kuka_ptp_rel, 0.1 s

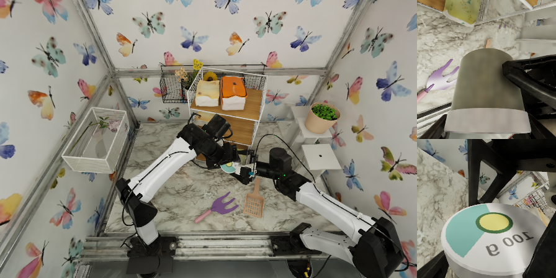R joints 30 65 41 6 -35 -56, 265 -46 262, 40 88 -25, 71 -12 69, 86. L joints -47 100 112 -75 18 -52, 246 -18 296, 8 -53 -84, 0 -85 53, 77. Camera -120 62 896, 63 0 -77, -1 -100 -1

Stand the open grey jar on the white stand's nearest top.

R: PTP_REL {A1 0.02, A2 0.03, A3 0.03, A4 0.00, A5 -0.08, A6 -0.02}
R: GRIP(75.1)
L: GRIP(70.2)
